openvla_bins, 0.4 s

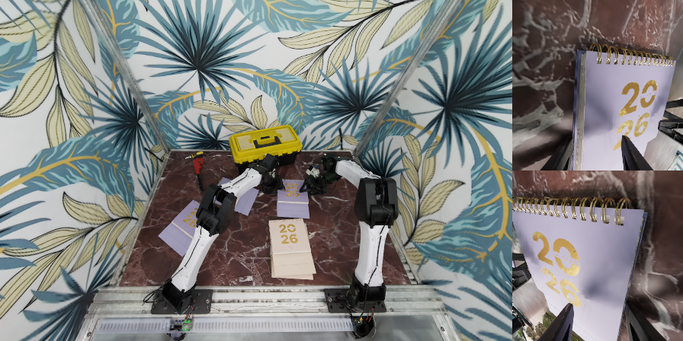R 244 107 902, -56 53 64, 83 37 42, 50. L 119 98 907, 56 42 72, 82 -39 -41, 47. Camera 797, 1 -62 -78

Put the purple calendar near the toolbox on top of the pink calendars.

142 133 136 126 138 122 136 113 133 135 126 119 129 128
